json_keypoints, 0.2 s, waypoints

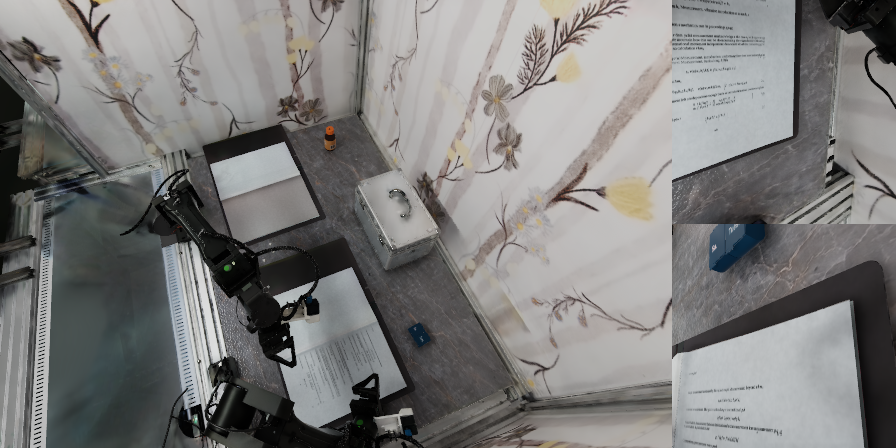R 354 -452 48, 67 50 -54, -5 -71 -71, 95. L 186 -291 170, 15 -67 -73, -1 -74 68, 73. Camera 229 -466 1012, 20 46 -86, 92 -40 0
{"right": {"points": [272.9, -511.8, 113.3, 356.5, -411.2, 88.7, 351.1, -492.4, 7.4]}, "left": {"points": [168.1, -211.1, 257.8, 185.2, -325.7, 201.8, 186.4, -257.2, 139.0]}}

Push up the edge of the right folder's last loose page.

{"right": {"points": [273.6, -513.0, 114.5, 357.0, -411.8, 91.4, 352.2, -492.5, 9.0]}, "left": {"points": [166.2, -212.4, 260.4, 182.1, -328.4, 206.6, 184.1, -260.3, 142.1]}}
